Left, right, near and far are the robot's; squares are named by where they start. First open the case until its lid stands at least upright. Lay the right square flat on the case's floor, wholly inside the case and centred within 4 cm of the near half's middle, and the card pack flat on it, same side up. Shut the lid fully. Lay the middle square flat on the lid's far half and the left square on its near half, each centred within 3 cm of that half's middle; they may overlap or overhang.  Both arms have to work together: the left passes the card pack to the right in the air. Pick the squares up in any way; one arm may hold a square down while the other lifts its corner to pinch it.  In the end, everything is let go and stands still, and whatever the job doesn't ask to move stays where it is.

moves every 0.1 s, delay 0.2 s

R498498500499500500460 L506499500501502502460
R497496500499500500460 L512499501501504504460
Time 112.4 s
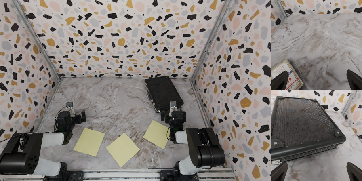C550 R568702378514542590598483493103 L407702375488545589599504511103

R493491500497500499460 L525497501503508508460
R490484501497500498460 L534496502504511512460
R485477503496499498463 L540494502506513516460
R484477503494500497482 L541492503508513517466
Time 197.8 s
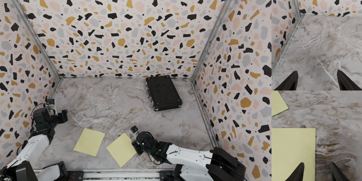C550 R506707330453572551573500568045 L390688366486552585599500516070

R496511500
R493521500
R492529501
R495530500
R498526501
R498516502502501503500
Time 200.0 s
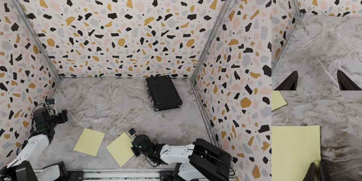C550 R502714331451571551573501568008 L390688366486552584599500516070

R507447494499506495493
R511450493497507493493
R513453493497508491493
R517454501497508491493
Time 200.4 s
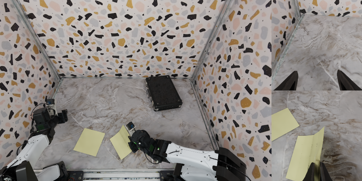C550 R498692330448566555575504566008 L390688366486552584599500516070

R518454508497509492493
R522458522498509492493
R524462534498509493493
R524479536498507492493
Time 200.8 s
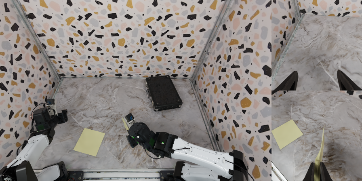C550 R498670331452566558579504562008 L390688366486552584599500516070

R517494527497502492493
R510503517496498493493
R505504513497497494493
R502501512498497496493
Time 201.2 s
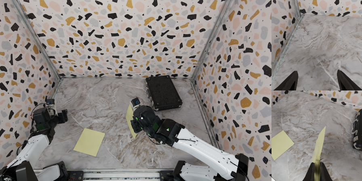C550 R504659342460566563585501552008 L390688366486552584599500516070

R501500509498497498493
R500501509498497498493
R500502509498497498493
R500502509499498498493
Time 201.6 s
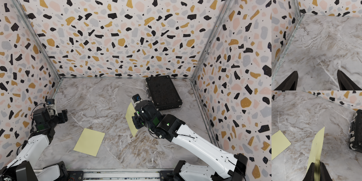C550 R506657346462568563585500552008 L390688366486552584599500516070

R500502509
R501501509
R500502508
R499503505498498499493
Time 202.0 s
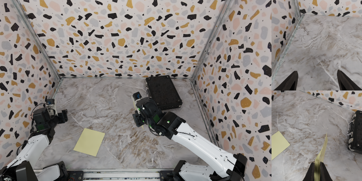C550 R507656348462568563585500552008 L390688366486552584599500516070

R498505503498498499493
R498505502498498499493
R498505503
R498505503
